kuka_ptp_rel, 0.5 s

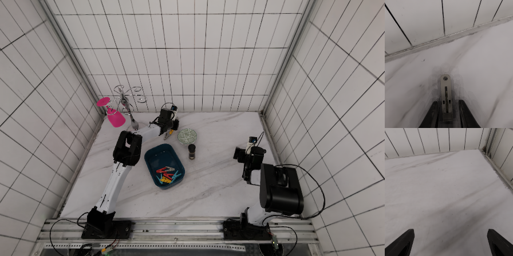R joints -10 89 22 41 -5 2, 376 -357 83, 89 -7 -44, -11 -99 -7, 93. L joints -22 153 121 -5 0 0, 639 50 21, 74 -29 -61, -37 -93 0, 24. Camera -145 -74 870, 65 1 -76, 1 -100 -1

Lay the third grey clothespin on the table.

L: PTP_REL {A1 -5.18, A2 -16.72, A3 -13.49, A4 -18.30, A5 3.20, A6 18.60}
L: GRIP(23.4)
